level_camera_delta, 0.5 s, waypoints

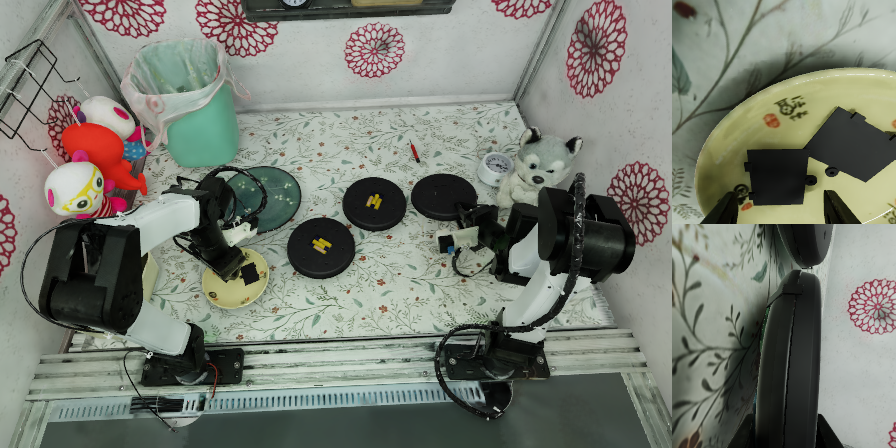R 279 787 543, -43 37 83, -15 -93 34, 31. L -271 803 407, 0 100 -2, 79 -1 -62, 52. Camera 832, -2 84 55, 100 2 0

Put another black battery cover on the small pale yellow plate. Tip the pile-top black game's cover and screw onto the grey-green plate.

R500460500501500500469 L489452488507481499501
